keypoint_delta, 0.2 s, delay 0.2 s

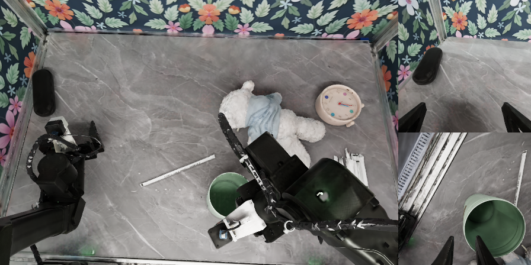R 90 555 3, -30 94 -17, -47 1 88, 28. L -345 672 230, -22 29 93, 97 6 22, 96. Camera 762, -1 95 31, 100 1 0

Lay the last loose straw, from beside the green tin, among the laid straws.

R415484535503505510512505524 L500500500
